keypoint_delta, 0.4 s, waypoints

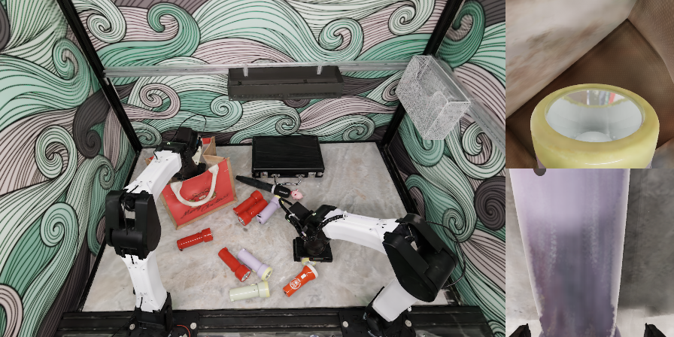R 164 857 350, 1 100 -1, 100 -1 -4, 71. L -232 747 612, -3 92 38, 98 10 -16, 35. Camera 879, -2 75 66, 100 3 0

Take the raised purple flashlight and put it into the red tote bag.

R499501501495500499504501498 L478545524447511466495500488
